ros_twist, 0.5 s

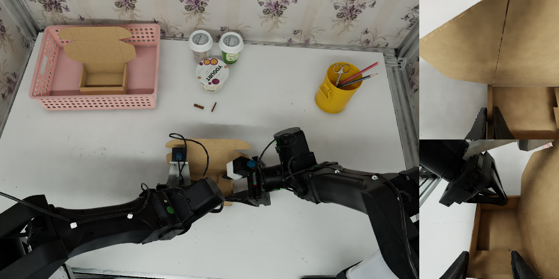R 233 -50 60, -4 89 -46, 100 2 -5, 45. L 251 62 41, 67 1 -75, -1 -100 -2, 5. Camera -24 -2 842, 44 0 -90, -1 -100 0

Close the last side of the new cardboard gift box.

right_twist: {linear: {x: 0.000, y: 0.000, z: 0.000}, angular: {x: 0.00, y: -0.01, z: 0.00}}
right_gripper: {position: 0.044}
left_twist: {linear: {x: 0.001, y: 0.003, z: -0.001}, angular: {x: 0.01, y: 0.00, z: 0.00}}
left_gripper: {position: 0.000}
